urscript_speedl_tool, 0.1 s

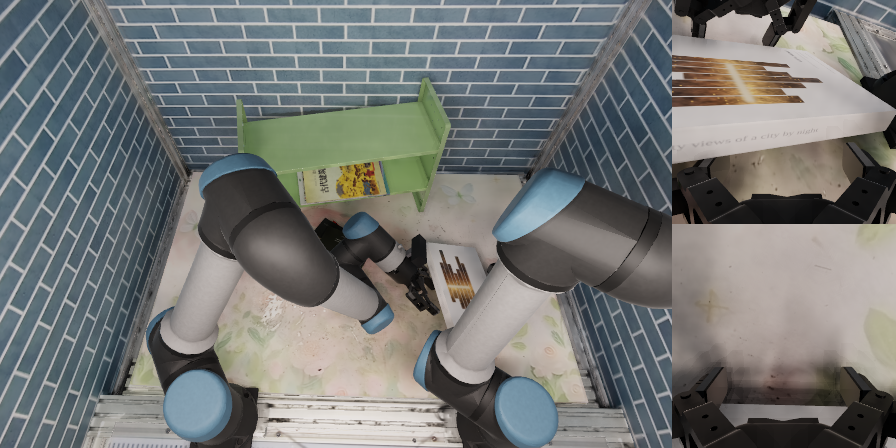R 423 984 404, 18 98 3, 17 0 -99, 85. L 236 932 387, 69 61 -39, -16 -40 -90, 85. Camera 1000, -1 83 55, 100 2 0

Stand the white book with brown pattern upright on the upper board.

speedl(in_tool([0.000, 0.000, 0.000, 0.00, 0.00, 0.00]), a=5) # right
rq_move(0) # right
speedl(in_tool([0.057, 0.016, -0.006, 0.02, 0.07, -0.65]), a=5) # left
rq_move(0) # left
